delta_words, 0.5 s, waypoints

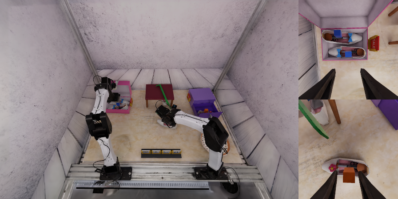R 146 813 485, 19 86 48, 90 4 -42, 48. L -292 725 619, 3 92 38, 100 0 -6, 56. Camera 902, -2 76 65, 100 2 0

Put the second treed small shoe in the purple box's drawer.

R left 1 down 13 tipnear 1 tipright 1 open 1 L right 0 open 1
